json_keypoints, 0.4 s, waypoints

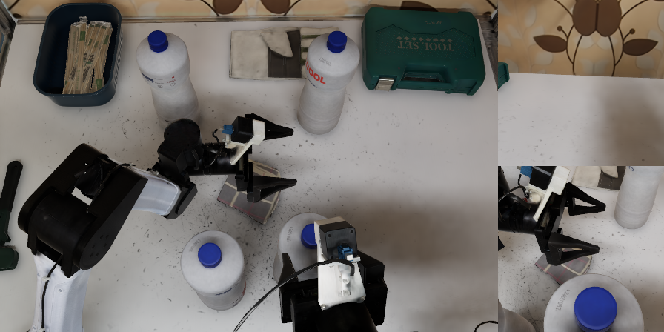R 123 -80 288, 83 18 -53, 19 -98 -2, 68. L 332 -61 133, 2 -100 1, -100 -1 4, 90. Camera -1 -2 854, 40 1 -92, 0 -100 -1
{"right": {"points": [23.8, -101.4, 351.9, 114.5, -37.0, 288.8, 131.5, -123.6, 286.7]}, "left": {"points": [330.6, 58.8, 131.4, 277.5, -62.0, 135.0, 387.4, -60.4, 130.8]}}

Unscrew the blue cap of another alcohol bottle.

{"right": {"points": [12.0, -102.6, 346.1, 105.0, -41.3, 283.2, 120.7, -128.8, 283.8]}, "left": {"points": [324.4, 56.7, 143.2, 267.1, -62.2, 148.0, 377.5, -64.2, 146.0]}}
